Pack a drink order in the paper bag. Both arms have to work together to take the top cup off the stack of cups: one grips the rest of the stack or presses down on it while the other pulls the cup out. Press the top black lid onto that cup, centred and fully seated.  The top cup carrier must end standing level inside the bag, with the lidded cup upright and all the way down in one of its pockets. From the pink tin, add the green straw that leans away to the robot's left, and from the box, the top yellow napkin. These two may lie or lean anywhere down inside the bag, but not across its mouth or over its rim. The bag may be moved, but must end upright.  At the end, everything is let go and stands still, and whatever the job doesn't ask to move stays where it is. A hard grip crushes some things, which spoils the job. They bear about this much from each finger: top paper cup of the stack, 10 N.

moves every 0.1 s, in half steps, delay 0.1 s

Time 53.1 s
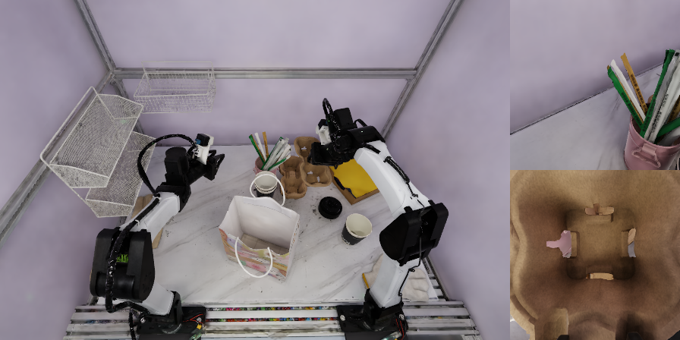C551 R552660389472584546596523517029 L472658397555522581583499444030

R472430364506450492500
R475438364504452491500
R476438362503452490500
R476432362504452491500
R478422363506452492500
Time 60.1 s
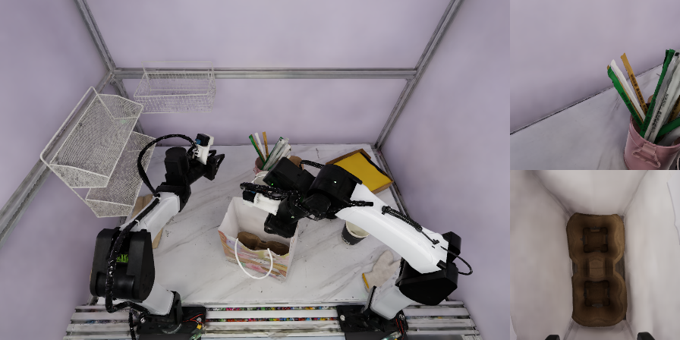C551 R513652326462591515535498594041 L472658397555522581583499444030

R501482498501498506500
R501482498501498506500
R501482498501498506500
R500484500501498506500
R500486500
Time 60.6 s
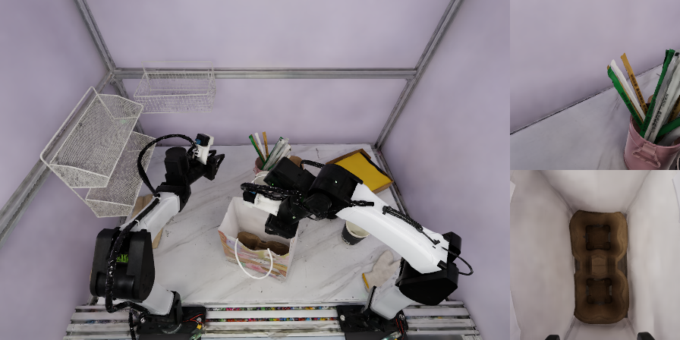C551 R513652326462591514534499594041 L472658397555522581583499444030

R500490500
R501492498
R503494500
R503494500
R503496500
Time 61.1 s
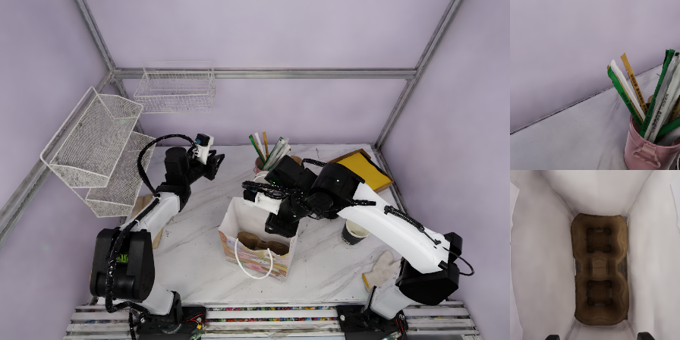C551 R513651326461591514533500594041 L472658397555522581583499444030

hold
hold
hold
hold
R536478509502506504540
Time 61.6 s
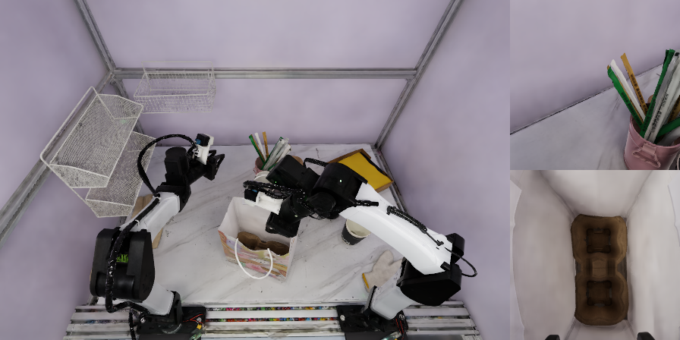C551 R513650326460591515533499594041 L472658397555522581583499444030

R573454518505512511540
R595448522505518511527
R599454517503520510506
R585478512498516503500
R577510516489520495500
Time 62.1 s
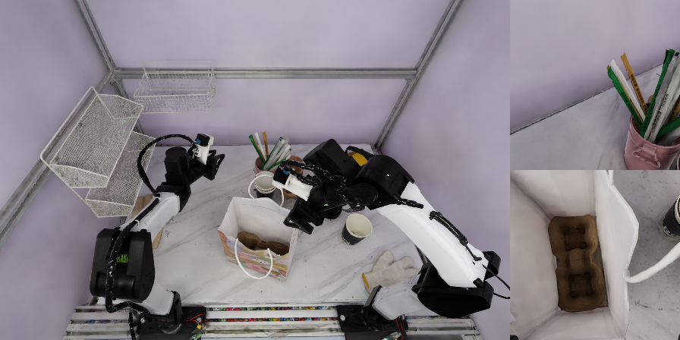C551 R529639331455586525545498589085 L472658397555522581583499444030

R574530521485522489500
R572538523484524488500
R574542521485526489500
R574542521485528489500
R568540519485526489500
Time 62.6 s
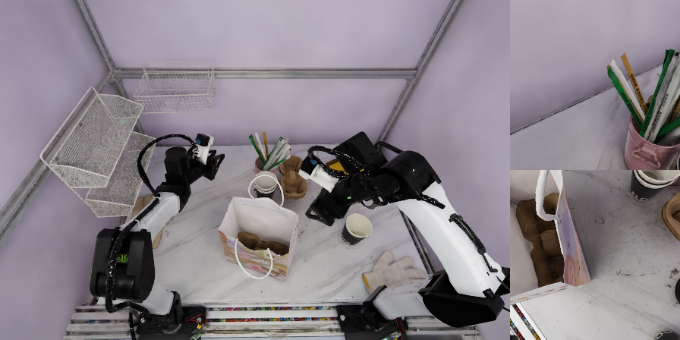C551 R545641336462588528561501579085 L472658397555522581583499444030

R561548524487526491500
R559558530485526489500
R560564533485526489500
R553566543491524491500
R544572549493522493500
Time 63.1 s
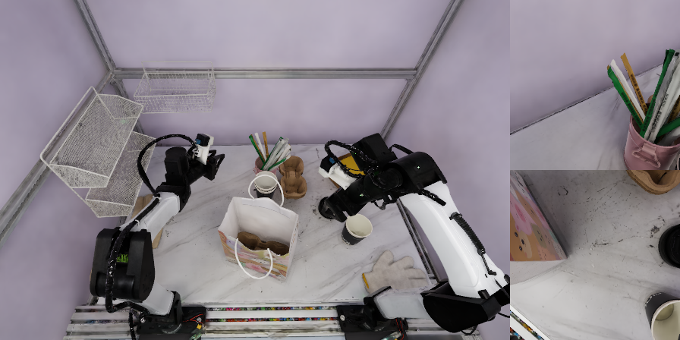C551 R559649340473592527576504565085 L472658397555522581583499444030

R541576552496522492500
R535576557497520493500
R531580559497520493500
R529582563497518493500
R518564550499514494500
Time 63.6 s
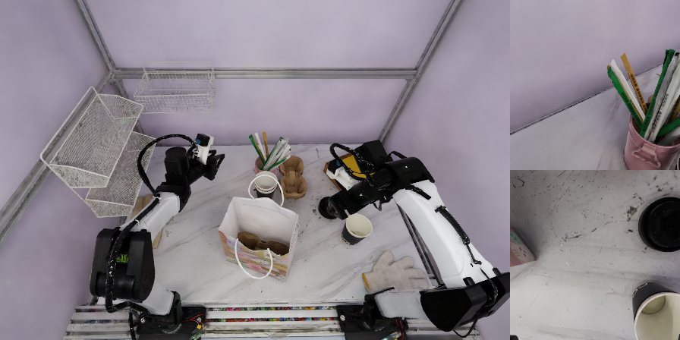C551 R567662347479594525584504554085 L472658397555522581583499444030

R520568551497514493500
R523574551497516493500
R529588555493520493500
R532598558491522491500
R531598559494524491500
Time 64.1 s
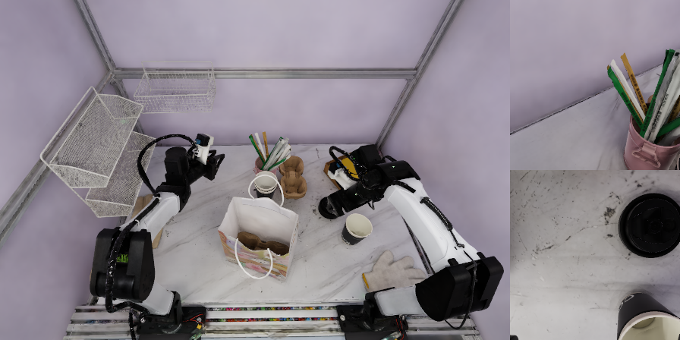C551 R571674354484595525589503546085 L472658397555522581583499444030

R530590554496522492500
R524570542497518493500
R522560538499516494500
R518556533496514495500
R519558528495512494500
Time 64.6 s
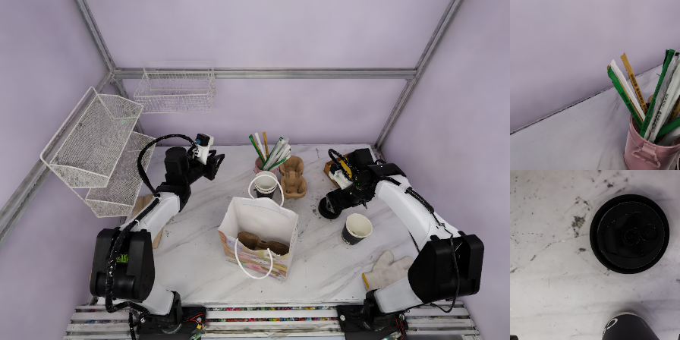C551 R576685362489596525593501537085 L472658397555522581583499444030

R518558523494512495500
R516554516494510495500
R513548512494510495500
R512544511494508495500
R513546509494508495500
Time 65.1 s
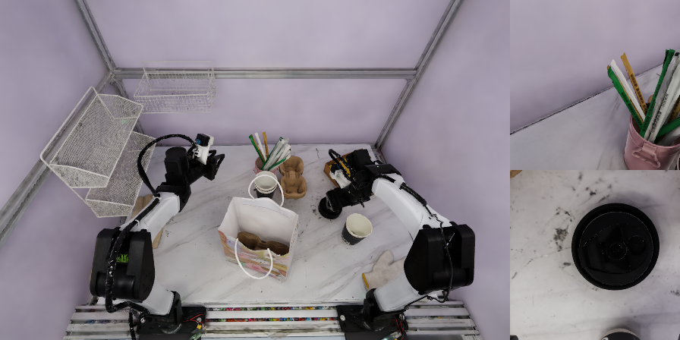C551 R578690366491596525595501533085 L472658397555522581583499444030

R515546506492508494500
R514546505492508494500
R510542503491508496500
R508536499492506497500
R508532496492506497500
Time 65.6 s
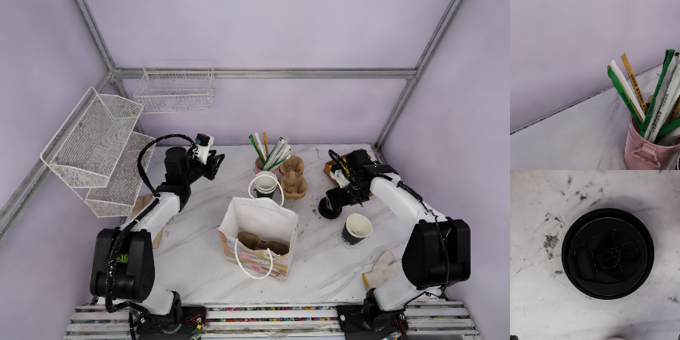C551 R579693368492596525595500530085 L472658397555522581583499444030

R506532495494504495500
R506532495492504497500
R506530495492504497500
R505526496492504497500
R504516498
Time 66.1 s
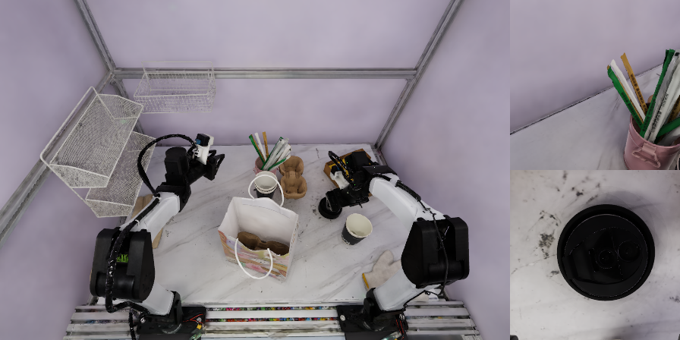C551 R579695367493597524596500529085 L472658397555522581583499444030

R501508498
hold
hold
hold
hold
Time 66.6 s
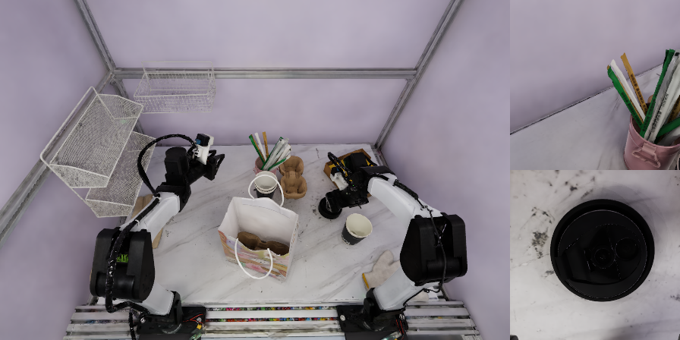C551 R580697367494597522596500528085 L472658397555522581583499444030

R497522515486498495500
R493542530471498492500
R491560543459500488500
R488564541458500487500
R491552516468498489500
R495542496479498495500
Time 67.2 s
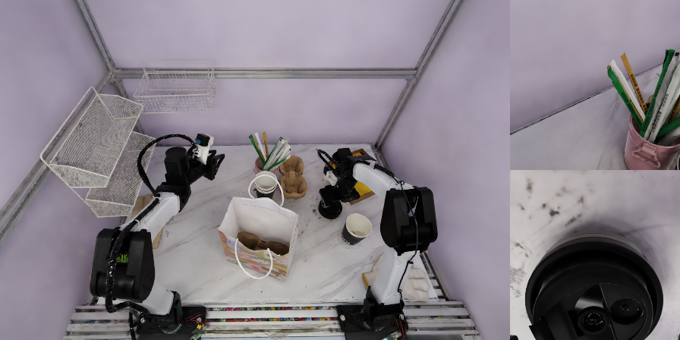C551 R579709376499600505596500527085 L472658397555522581583499444030

R499532484488498496500
R499532487494500498500
R498528489494500498500
R497524488494498498500
R498522489493498500495
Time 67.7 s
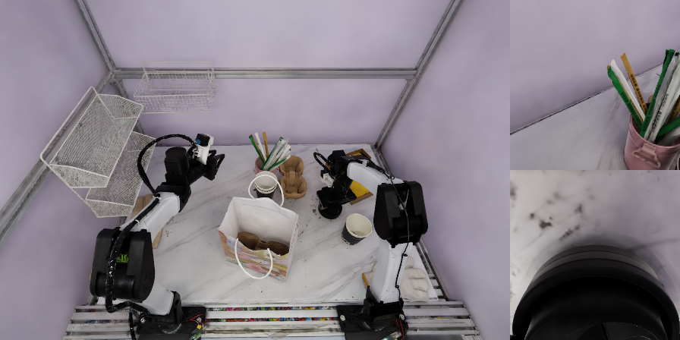C551 R579713376501600500596499527085 L472658397555522581583499444030

R498522489493498500495
R498522489493498500490
R499522487493498500490
R499522487493498500490
R499522487493498500490
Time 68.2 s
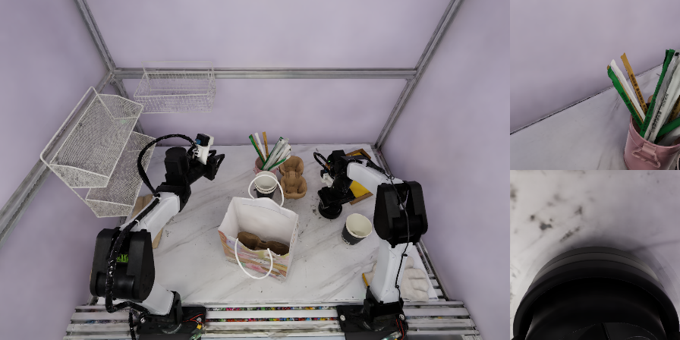C551 R579713376501600501596499527074 L472658397555522581583499444030

R501522486493498500490
R499522487493498500495
R501522486493498500495
R499498487493498500495
R500474490493498500505
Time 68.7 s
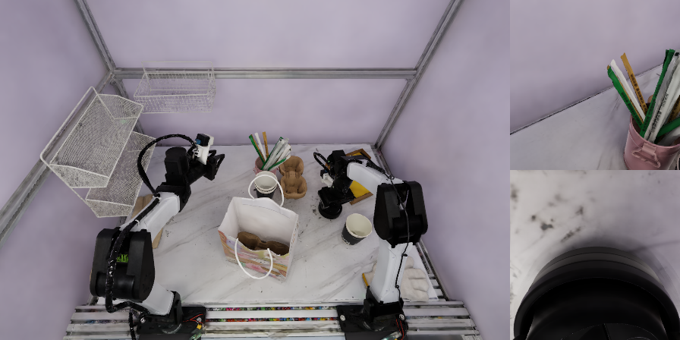C551 R579713376501600501596499527072 L472658397555522581583499444030

R503436482493498500500
R506400475494498498500
R509370467
R512350457496500499500
R523358430497508500500
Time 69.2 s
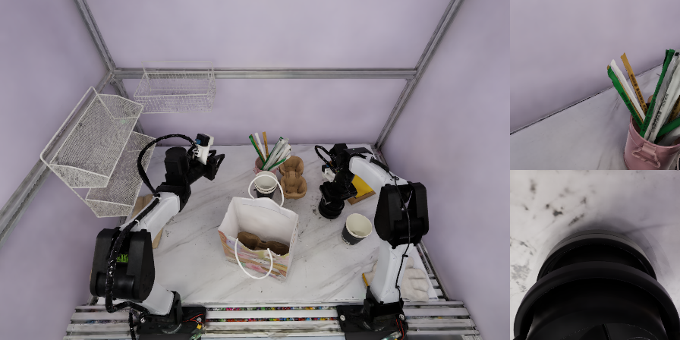C551 R579702376501600499596499527072 L472658397555522581583499444030

R535376404496514499500
R544418384491522499500
R543450383490524500500
R536476395490524500500
R523486428493516500500
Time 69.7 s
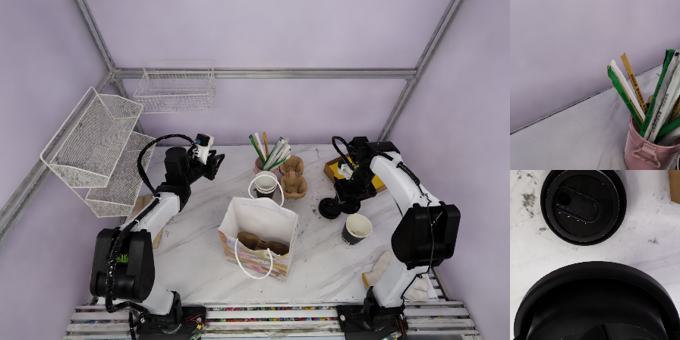C551 R584685364501600501598499519072 L472658397555522581583499444030

R518484444496514499500
R515484452497512500500
R517486448497512500500
R517482453499512502500
R512482459500510500500
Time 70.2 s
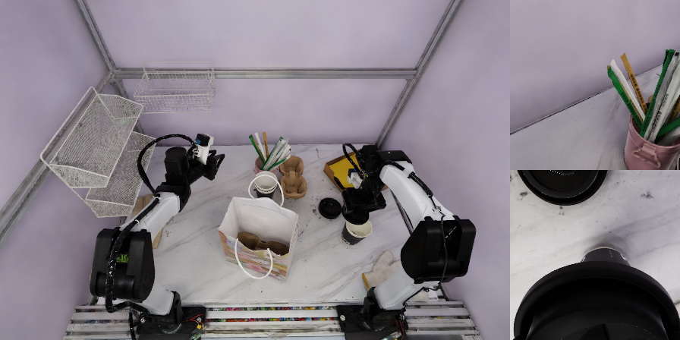C551 R588684353501600498600499508072 L472658397555522581583499444030

R509484464497508500500
R506486465497506500500
R507488466497506500500
R507488463
R506486467497504500500
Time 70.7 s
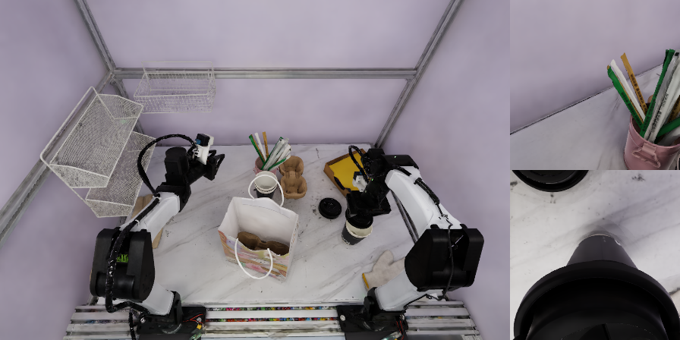C551 R590684349501600498600499504072 L472658397555522581583499444030

R504486474
R504488478
R501490478
R501490478
R500490480
R500488480
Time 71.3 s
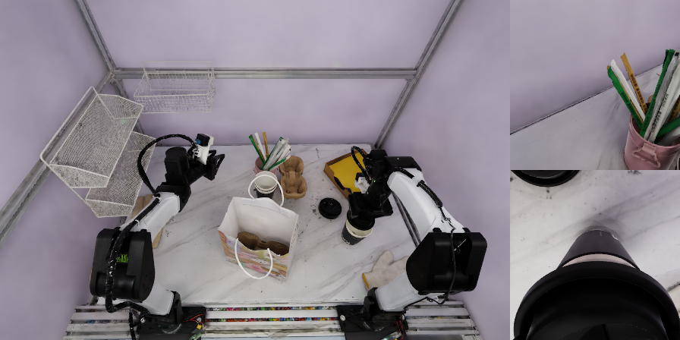C551 R591683348501600499600499502072 L472658397555522581583499444030

R500490483
R499492487
R500496493
hold
hold
